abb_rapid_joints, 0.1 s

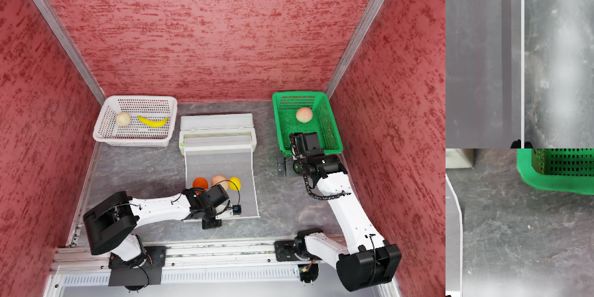R joints 9 64 60 -59 4 7, 264 -275 182, 46 0 -89, 2 -100 1, 90. L joints -63 93 48 -26 9 24, 123 3 24, 0 -36 -93, -100 -2 1, 0. Camera -115 -1 948, 52 -2 -85, -4 -100 0
T_ROB_R: MoveAbsJ [9.1,64.4,60.4,-58.9,3.7,6.9], vmax, fine, tool0;
T_ROB_R: g_MoveTo 90.5;
T_ROB_L: MoveAbsJ [-62.7,92.5,47.7,-26.1,9.4,23.7], vmax, fine, tool0;
T_ROB_L: g_MoveTo 0.1;

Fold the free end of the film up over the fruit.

T_ROB_L: MoveAbsJ [-61.9,91.1,49.9,-29.7,9.6,24.5], vmax, fine, tool0;
T_ROB_L: g_MoveTo 0.0;
